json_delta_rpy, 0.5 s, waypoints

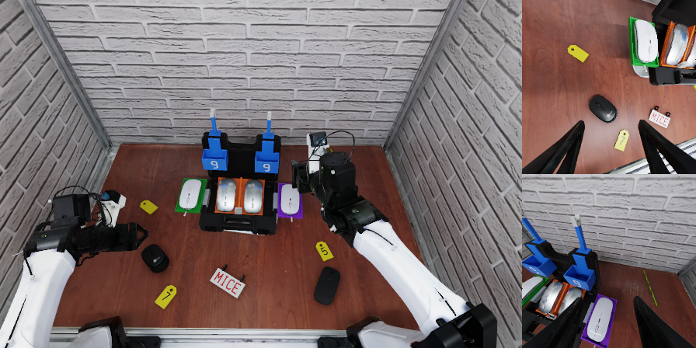R 390 -171 311, 92 20 -34, 22 -98 2, 67. L 252 294 163, 52 -28 -81, -9 -96 27, 75. Camera -119 -43 881, 63 -1 -77, 0 -100 2

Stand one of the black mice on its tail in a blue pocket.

{"right": {"position": {"x": -149.8, "y": -121.2, "z": -67.3}, "rotation": {"roll": 0.5, "pitch": 5.1, "yaw": 24.5}, "grip": 1.00}, "left": {"position": {"x": 14.6, "y": 2.6, "z": -45.1}, "rotation": {"roll": 4.5, "pitch": 25.9, "yaw": 23.7}}}
